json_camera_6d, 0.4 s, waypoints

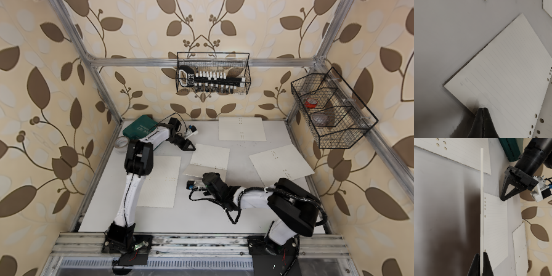R -9 187 885, -36 -24 90, 12 -97 -21, 2. L -79 65 1072, 72 46 52, 44 28 -85, 0. Camera 884, -1 -64 -77
{"right": {"position": [-0.009, 0.187, 0.885], "rotation": [-0.924, -0.028, -0.381, 0.117, -0.970, -0.213], "gripper": 0.002}, "left": {"position": [-0.079, 0.065, 1.072], "rotation": [0.536, -0.844, 0.000, 0.440, 0.280, -0.853], "gripper": 0.000}}

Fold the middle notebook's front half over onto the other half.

{"right": {"position": [-0.015, 0.187, 0.883], "rotation": [-0.915, -0.010, -0.404, 0.102, -0.973, -0.209], "gripper": 0.000}, "left": {"position": [-0.071, 0.047, 1.089], "rotation": [0.512, -0.846, -0.149, 0.409, 0.392, -0.824], "gripper": 0.000}}
